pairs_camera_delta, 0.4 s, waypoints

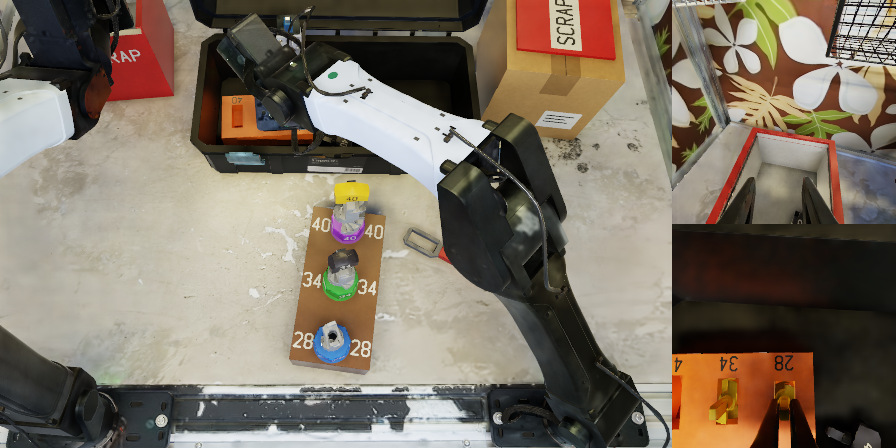R -62 -177 771, -5 -19 98, 100 -6 4, 6. L -326 -317 649, -30 -78 56, 95 -29 11, 33. Camera 721, 2 -35 -94

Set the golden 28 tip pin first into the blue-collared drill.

R: position x=+3 y=-9 z=-39 rotation rx=-1.9 ry=-0.3 rz=-0.5 grip=-6 | L: position x=+67 y=+60 z=-44 rotation rx=-3.4 ry=+31.8 rz=-1.1 grip=+1
